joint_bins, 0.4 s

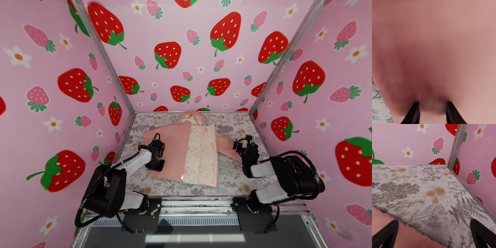R joints 3 92 13 65 20 -3, 358 -347 103, 92 -30 -24, -28 -95 13, 95. L joints -16 84 42 -48 -1 -4, 200 252 32, -1 1 -100, -20 -98 -1, 33. Camera -52 63 799, 64 0 -77, -1 -100 0

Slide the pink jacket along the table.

128 128 128 128 128 128 255 76 122 124 127 129 52 0
